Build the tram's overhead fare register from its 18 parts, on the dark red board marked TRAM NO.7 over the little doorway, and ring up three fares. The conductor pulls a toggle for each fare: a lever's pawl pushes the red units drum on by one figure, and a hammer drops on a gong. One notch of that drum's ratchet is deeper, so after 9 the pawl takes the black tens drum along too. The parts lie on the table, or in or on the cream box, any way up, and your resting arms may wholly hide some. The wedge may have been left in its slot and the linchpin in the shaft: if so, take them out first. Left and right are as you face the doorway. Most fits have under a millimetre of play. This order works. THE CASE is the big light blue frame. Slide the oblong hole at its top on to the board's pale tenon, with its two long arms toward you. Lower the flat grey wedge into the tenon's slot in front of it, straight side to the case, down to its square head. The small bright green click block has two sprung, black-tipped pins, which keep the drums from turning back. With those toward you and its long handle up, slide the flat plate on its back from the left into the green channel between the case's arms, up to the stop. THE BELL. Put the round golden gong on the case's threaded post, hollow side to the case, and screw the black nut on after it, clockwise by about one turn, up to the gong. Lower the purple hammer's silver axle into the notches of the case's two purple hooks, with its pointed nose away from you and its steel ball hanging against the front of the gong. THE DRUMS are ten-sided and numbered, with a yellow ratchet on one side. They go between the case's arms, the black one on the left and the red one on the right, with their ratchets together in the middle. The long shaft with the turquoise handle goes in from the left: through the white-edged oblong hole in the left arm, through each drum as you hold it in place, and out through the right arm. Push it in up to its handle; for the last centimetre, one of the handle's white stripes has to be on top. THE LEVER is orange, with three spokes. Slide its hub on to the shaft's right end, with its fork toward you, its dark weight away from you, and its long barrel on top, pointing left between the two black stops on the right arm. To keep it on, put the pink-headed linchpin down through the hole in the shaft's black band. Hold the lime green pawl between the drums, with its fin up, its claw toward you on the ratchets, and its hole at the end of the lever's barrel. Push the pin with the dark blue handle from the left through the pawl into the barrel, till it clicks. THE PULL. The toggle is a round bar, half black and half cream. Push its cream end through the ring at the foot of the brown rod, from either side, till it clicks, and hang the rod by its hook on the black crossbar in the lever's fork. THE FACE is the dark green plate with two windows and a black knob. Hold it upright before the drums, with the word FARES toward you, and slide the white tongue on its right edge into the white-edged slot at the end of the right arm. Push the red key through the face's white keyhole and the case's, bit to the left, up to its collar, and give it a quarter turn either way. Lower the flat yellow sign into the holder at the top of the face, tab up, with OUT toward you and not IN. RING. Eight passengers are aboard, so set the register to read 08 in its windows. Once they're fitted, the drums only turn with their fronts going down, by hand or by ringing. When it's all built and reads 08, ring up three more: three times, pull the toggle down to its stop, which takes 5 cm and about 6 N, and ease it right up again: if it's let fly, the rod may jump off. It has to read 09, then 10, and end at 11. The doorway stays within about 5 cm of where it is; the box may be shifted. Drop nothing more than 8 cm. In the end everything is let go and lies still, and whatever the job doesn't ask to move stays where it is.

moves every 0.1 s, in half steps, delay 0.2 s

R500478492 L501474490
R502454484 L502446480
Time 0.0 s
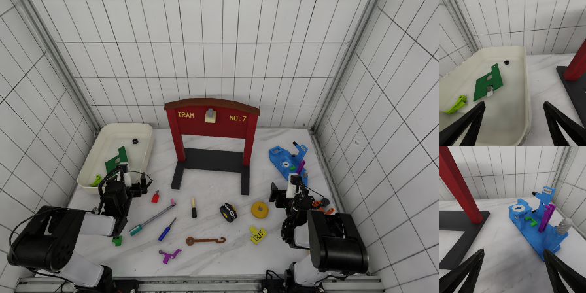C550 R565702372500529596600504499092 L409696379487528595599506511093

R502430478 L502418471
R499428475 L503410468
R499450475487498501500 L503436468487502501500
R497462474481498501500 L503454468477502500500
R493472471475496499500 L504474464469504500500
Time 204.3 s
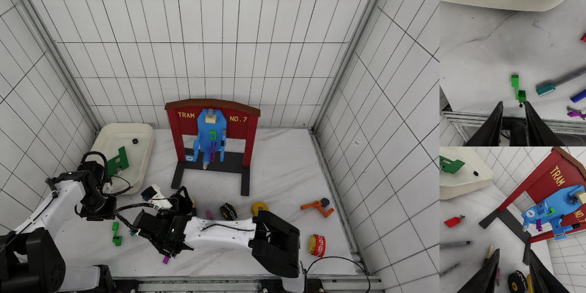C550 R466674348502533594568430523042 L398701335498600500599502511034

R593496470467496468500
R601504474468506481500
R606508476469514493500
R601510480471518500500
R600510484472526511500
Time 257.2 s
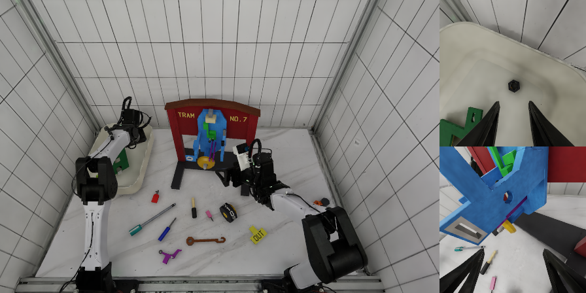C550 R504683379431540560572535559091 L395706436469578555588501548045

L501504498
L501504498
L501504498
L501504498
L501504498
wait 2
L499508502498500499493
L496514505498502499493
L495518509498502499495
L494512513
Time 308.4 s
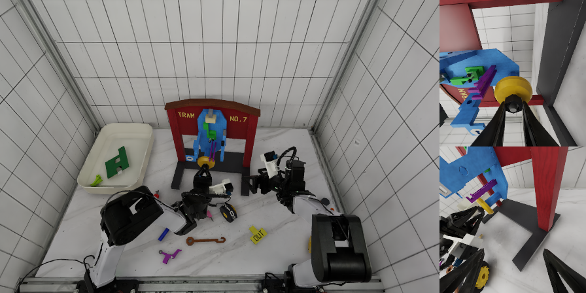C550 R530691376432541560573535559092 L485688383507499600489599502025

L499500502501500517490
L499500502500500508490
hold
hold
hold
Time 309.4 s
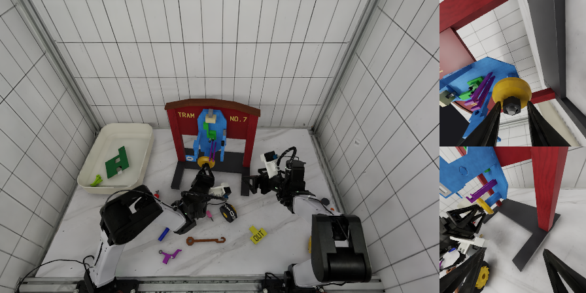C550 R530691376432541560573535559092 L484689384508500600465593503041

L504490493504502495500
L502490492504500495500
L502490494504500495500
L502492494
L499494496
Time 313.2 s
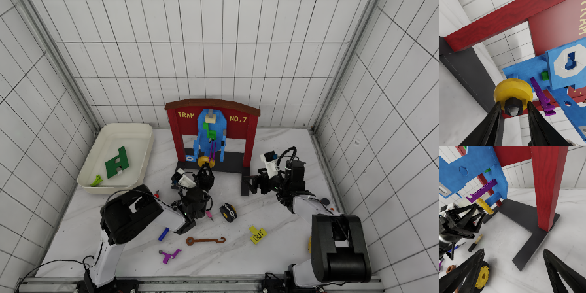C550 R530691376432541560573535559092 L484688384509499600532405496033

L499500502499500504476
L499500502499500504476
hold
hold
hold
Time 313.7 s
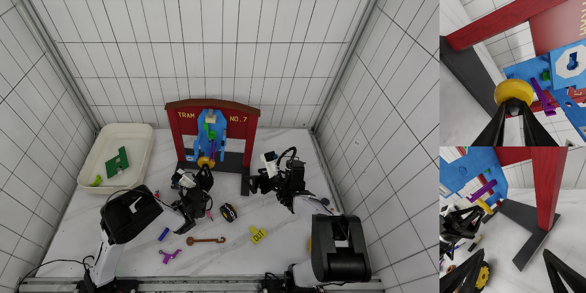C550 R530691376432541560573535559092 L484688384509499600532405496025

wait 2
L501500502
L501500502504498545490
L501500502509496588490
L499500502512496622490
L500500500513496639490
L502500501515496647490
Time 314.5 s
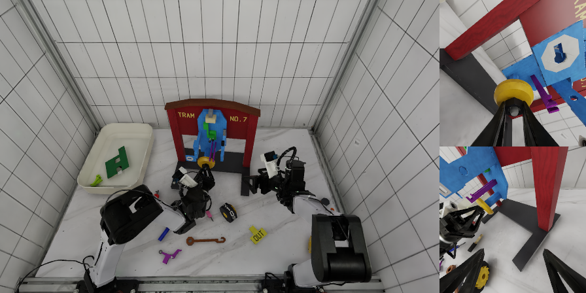C550 R530691376432541560573535559092 L484688384509499600553415494025

L502500501516496652490
L500502500515496654490
L500502500515496656490
L499502502510496613490
L499502502507496571490
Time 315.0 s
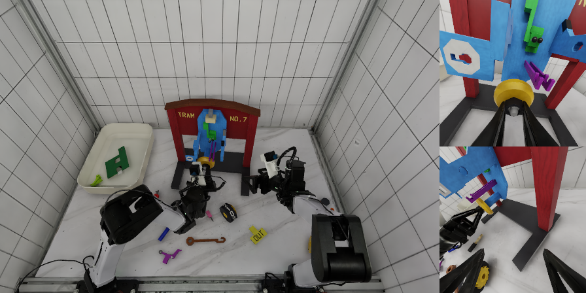C550 R530691376432541560573535559092 L484687384509499600599487491025

L499502502507496579490
L500502500508496604490
L499502502507496585490
L499502502505498555490
L499502502503498528490
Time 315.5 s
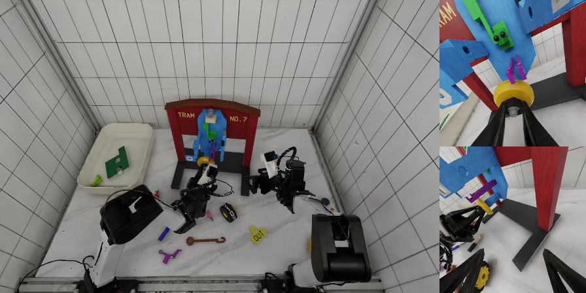C550 R530691376432541560573535559092 L485687384509499600591540492025

L500502500501498513490
hold
L498502501504498537490
L498502501507496571490
L498500499509496600490
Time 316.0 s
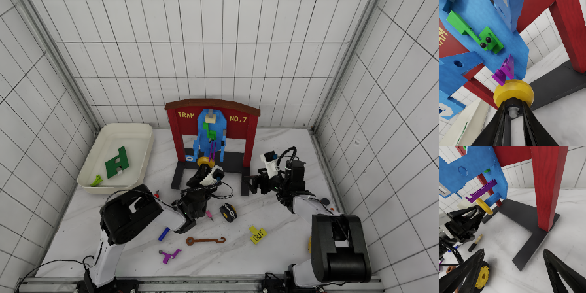C550 R530691376432541560573535559092 L485688384509499600579561493025

L500502500510496613490
L498502499507496585490
L498502499504498551490
L498500499503498526490
L498500501501498511490
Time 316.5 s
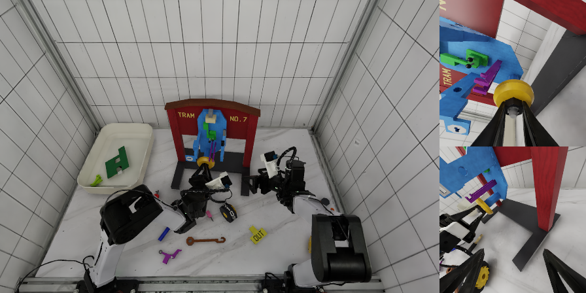C550 R530691376432541560573535559092 L485688384509499600535594498025

hold
L498500499503498534490
L500500500507498571490
L498500499510496598490
L498500499510496613490
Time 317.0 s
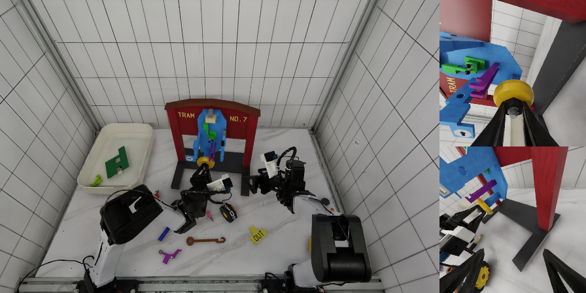C550 R530691376432541560573535559092 L485688384509499600520598499025

L500502500507498587490
L502502501505500564490
L502502501504500545490
L502502499502500536490
L504502499504502532490
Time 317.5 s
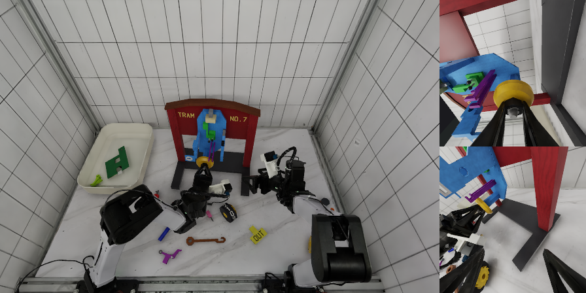C550 R530691376432541560573535559092 L484688384508499600482598503025

L504502501502502530490
L502502501503502528490
L504500499501502511490
L504500499500502494490
L504502499500502492490
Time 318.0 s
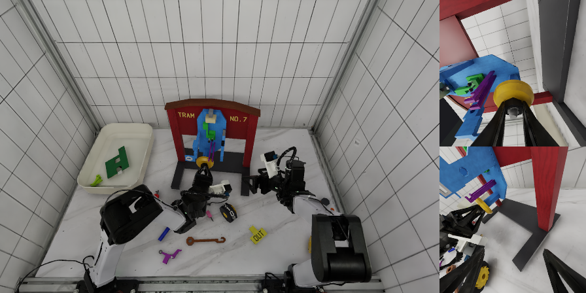C550 R530691376432541560573535559092 L484688384508499600476597503025

L502500501500502494490
L502502501500502494490
L502502501500502494490
L502502499500502494490
L502500499500502494517
L502500501500502494517
L502500501500502494515
L502498501501502488500
L501496498502500486500
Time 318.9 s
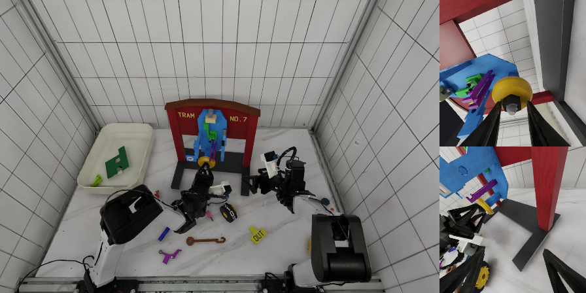C550 R530691376432541560573535559092 L484688384508500600473596503040

L500496500502500486500
L498496499501500488500
L498496501501500490500
hold
hold
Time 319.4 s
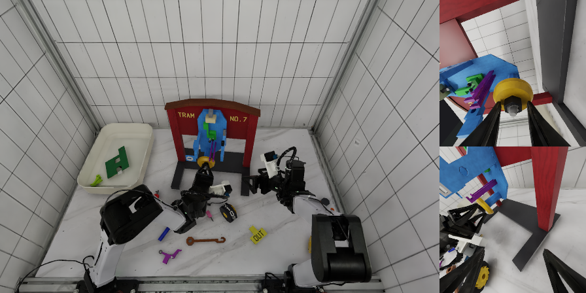C550 R530691376432541560573535559092 L485688384509499600477597503040

hold
hold
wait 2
L500498484500500500500
L501496467503500497500
L495496457
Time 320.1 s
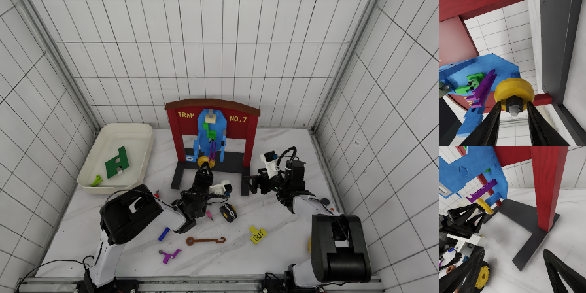C550 R530691376432541560573535559092 L485688384509499600479598503040

L496490453504498495500
L490478454504494495500
L485466456504492495500
L493450457500496494500
L504438457494500490500
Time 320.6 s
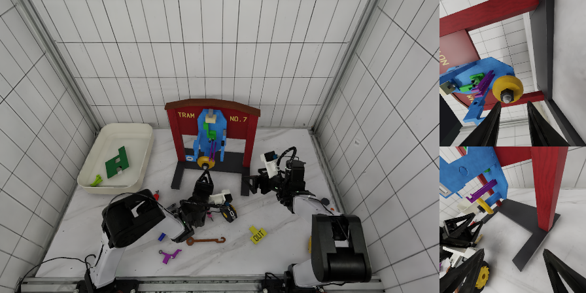C550 R530691376432541560573535559092 L486692377512500599478598502040

L518446457486508492500
L526464458476512495500
L525490455466514501500
L525506455461516506500
L522510450457518505500
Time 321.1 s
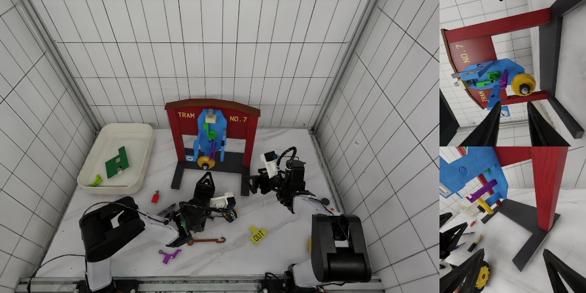C550 R530691376432541560573535559092 L489681367517504598485599499040

L519508445455516504500
L511510439454514502500
L502514432451512503500
L487520426449510504500
L476524421446508506500
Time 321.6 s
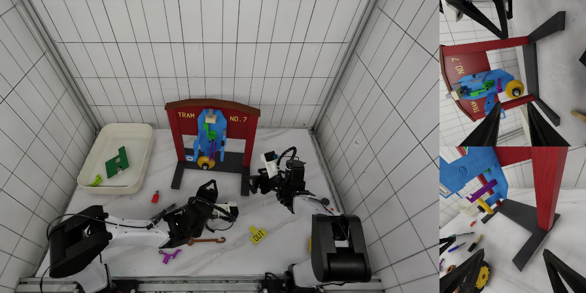C550 R530691376432541560573535559092 L493682357528527592483596477040

L463524417446502506500
L452526412444500507500
L459518437459498507500
L449518438460494510500
L444518434460492510500
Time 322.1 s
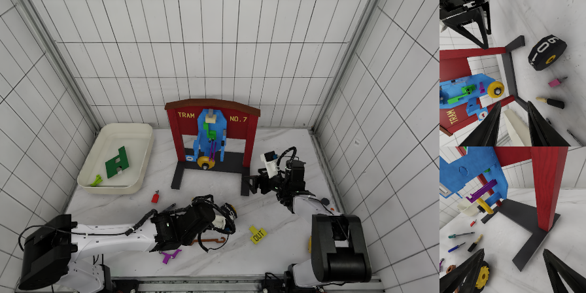C550 R530691376432541560573535559092 L490686343532554578481584450040

L450510442467492507500
L442506440465490507500
L436508439462488508500
L440506446468488510500
L435508442468486512500
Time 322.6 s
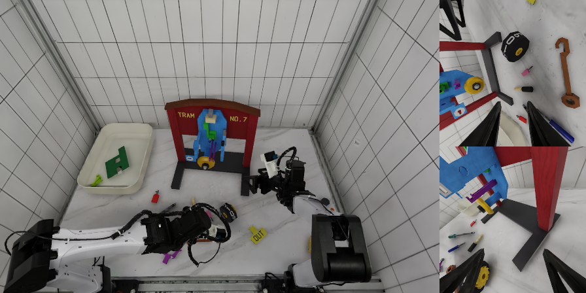C550 R530691376432541560573535559092 L482691333527572565480570431040

L427510440465484513500
L432506448470486512500
L423508447469482514500
L417512446467480516500
L422514451470482517500
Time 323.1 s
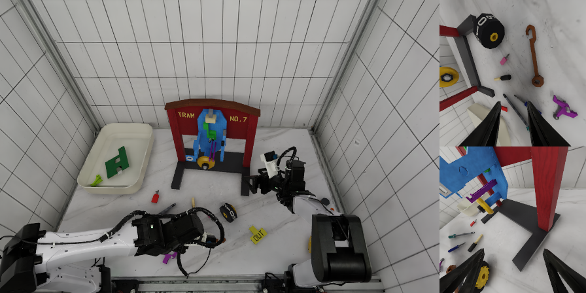C550 R530691376432541560573535559092 L472695324518584551483553417040

L416520450470480519500
L412526451470480519500
L417526456474482520500
L421524463476482518500
L432520469481486517500
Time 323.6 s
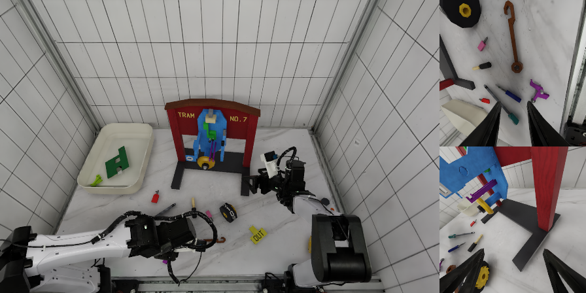C550 R530691376432541560573535559092 L462699315508593536490537408040

L437518472483486516500
L442514476486490515500
L453506483489492511500
L456506486491494510500
L458506486491496510500
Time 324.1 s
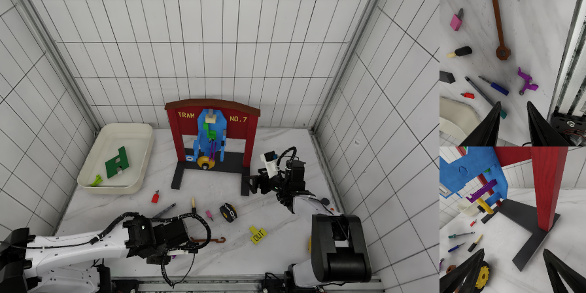C550 R530691376432541560573535559092 L455703312501596527497527404040

L459508484492496512500
L459508484492496512500
L459508484492496512500
L458506486493496510500
L463502490493496510500
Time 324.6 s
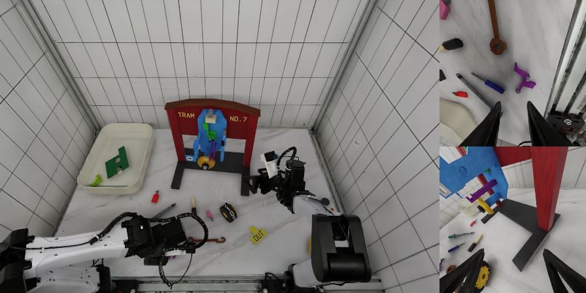C550 R530691376432541560573535559092 L452705310499597524499524403040

L469498491495498509500
L471496492495500509500
L472496490497500510500
L471496492497500510500
L475496493498500508500
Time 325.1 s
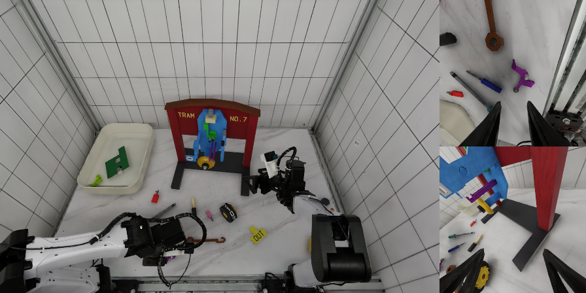C550 R530691376432541560573535559092 L451706310498598522501522402040

L481498495498500508500
L487500496
L494502498
L498500501
hold
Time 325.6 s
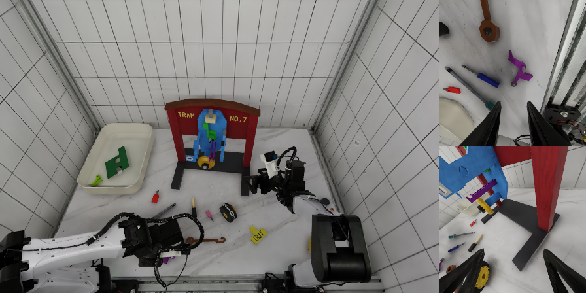C550 R530691376432541560573535559092 L448705309494598520500521402040

hold
hold
L501512502502500501489
L501522504502502501489
L502532507502500501493
L505534512
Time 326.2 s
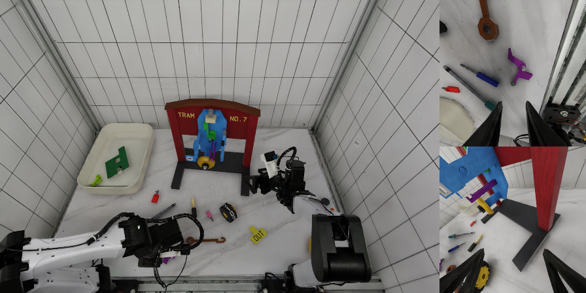C550 R530691376432541560573535559092 L447706308494598520500520402033

L508532515
L510528515
L511526513505502497500
L511526513505502497500
L509520513
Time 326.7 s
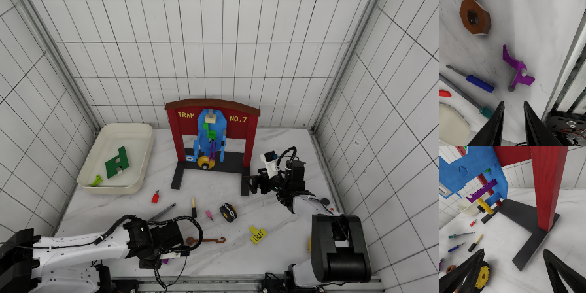C550 R530691376432541560573535559092 L446712309492598519501519402030

L509516513
L509516513
L507518512
L505520512
L507520512
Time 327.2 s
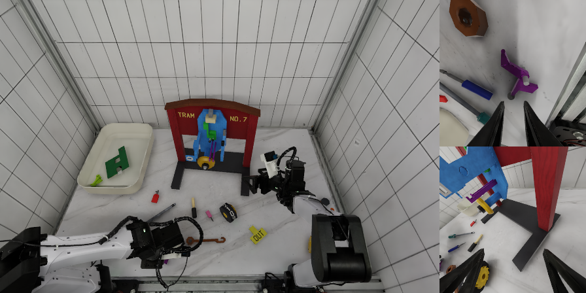C550 R530691376432541560573535559092 L446716310493598520501520402030

L507514510
L507508510
L507504510
L506502508
L504502507
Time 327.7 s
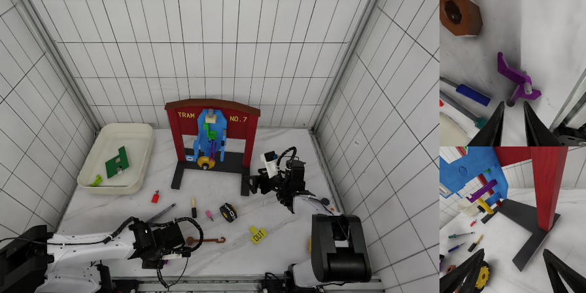C550 R530691376432541560573535559092 L446718310493598520501520402030

L502502507
L502502507
L501502504
hold
hold
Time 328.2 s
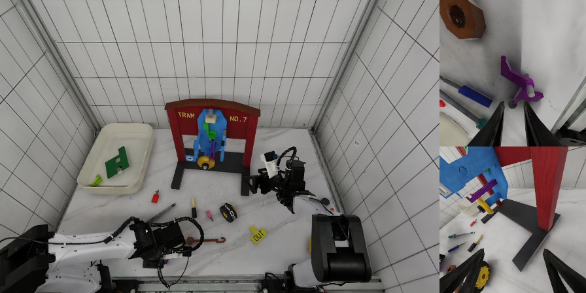C550 R530691376432541560573535559092 L447719311493598521500521402030

hold
hold
L500500500500500500470
L500500500500500500470
L500500500500500500487
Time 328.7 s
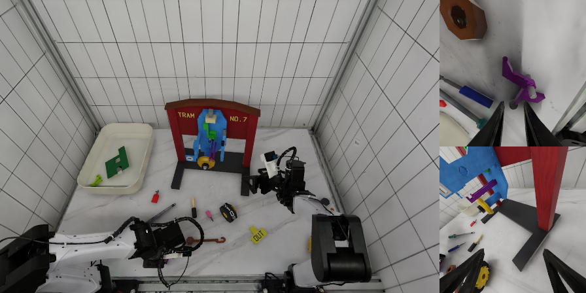C550 R530691376432541560573535559092 L447719311493597522500522402021

L500500500500500500488
L500500500498500499488
hold
hold
hold
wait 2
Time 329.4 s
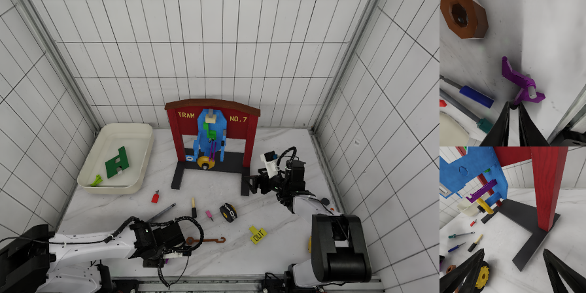C550 R530691376432541560573535559092 L447719312493597522500522402013

hold
L501490498
L501482498
L501472498
L502464499
L506458502
L506458502
L504458501
L504458499
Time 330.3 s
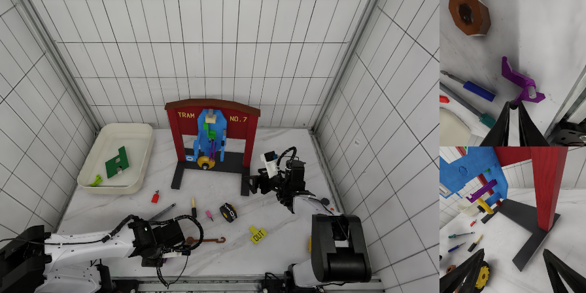C550 R530691376432541560573535559092 L446716311492597521500521402013

L504466499
L504476499
L504484499
L506484502
L508484502
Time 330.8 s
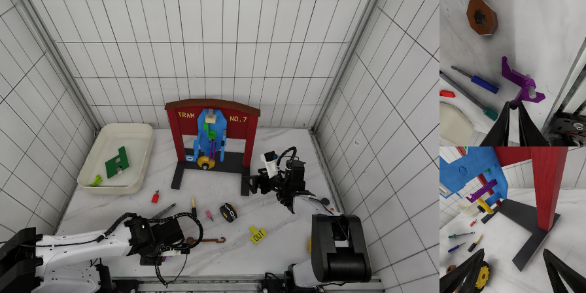C550 R530691376432541560573535559092 L446712311491597521500521402013

L508484502
L508486502
L506492502
L504496499
hold
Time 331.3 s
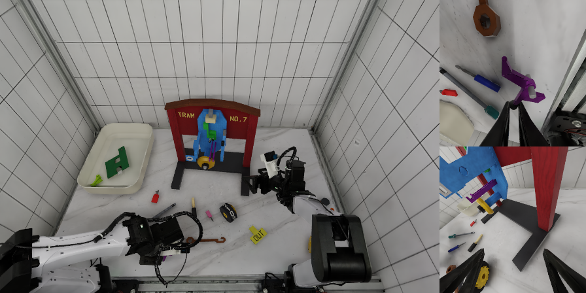C550 R530691376432541560573535559092 L446710311493597521500521402013

hold
hold
hold
hold
R524492503494510498460 L503488505497498497490
R548486505489520495460 L504472507491496493490
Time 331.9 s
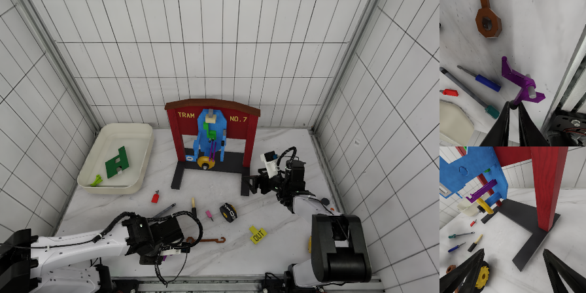C550 R530691376432541560573535559092 L446710311493597521500521402013

R568470502481532493468 L517468515483494485490
R575456500475538491488 L524472519477492479490
R559456489467540493494 L531480521473494472490
R548466478458540495500 L542488522469496469490
R529478464451540497500 L553490527471498463490
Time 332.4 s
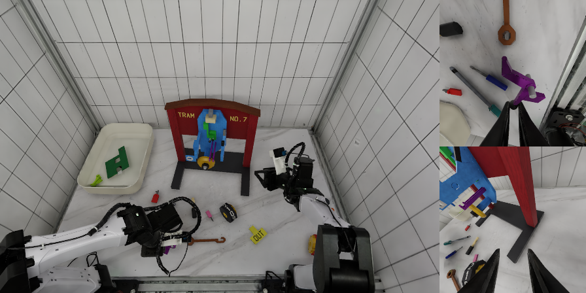C550 R539685377442547567581536546042 L449704315501599515508515401013

R516482457447542496500 L565488535473500457490
R496478447447542496500 L573486543476500452490
R483474441447544496500 L581486552479500448490
R474474437452546495500 L583488554483500448490
R468474435454548493500 L580490557485500448490
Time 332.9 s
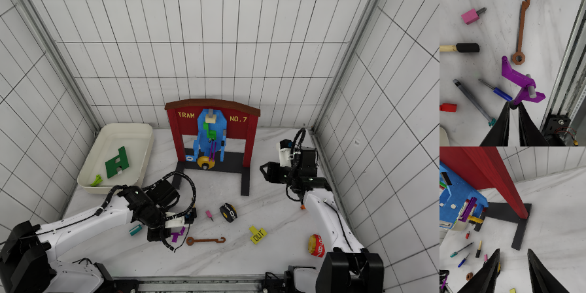C550 R541675372458563565589541518042 L456702323521598499517495402013

R480486445463542492500 L564492545491502456490
R481486449472544490500 L560492544495502459490
R477486450476544489500 L559494543497502460490
R473480455482540489500 L554496546496502463490
R465476461490540491500 L548498544497502466490
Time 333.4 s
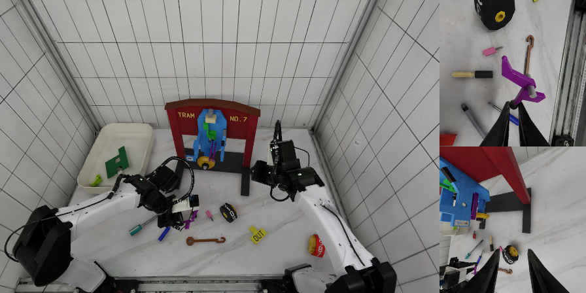C550 R531669363469576557591541495042 L466701331542590492518483403013

R464482465495542488500 L545498541498502468490
R463490469497538489500 L542498537500504471490
R460490472505538491500 L536500533501504473490
R461488475510538493500 L533500530501504475490
R455484475517536492500 L529500529501502475490
